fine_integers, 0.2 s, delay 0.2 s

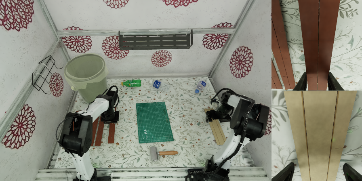R 308 -477 13, 1 0 -100, -7 -100 0, 88. L 325 204 59, 1 0 -100, -4 -100 0, 35. Camera -104 68 878, 64 -3 -77, -7 -100 -2
30816,-47699,1323,31353,-1164,192,8778,32550,20371,5882,-31402,682,-157,3523

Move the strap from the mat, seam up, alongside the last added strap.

30635,-47587,1029,31368,-1111,157,8764,32649,23844,3995,-31473,1315,-234,2928
